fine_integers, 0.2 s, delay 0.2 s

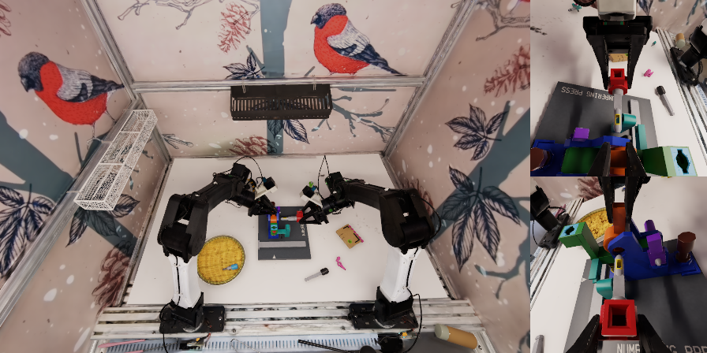R 318 -73 99, -18 87 -46, 94 1 -35, 30. L 331 36 138, -17 -86 -49, -94 0 34, 14. Camera -119 63 883, 64 0 -77, -2 -100 -1
31774,-7281,9898,-16256,-13377,-5887,2956,33078,3620,13802,16526,-13485,5844,1395

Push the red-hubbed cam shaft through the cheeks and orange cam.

31561,-6719,9756,-16314,-13372,-6006,0,33080,3616,13820,16517,-13485,5855,1026
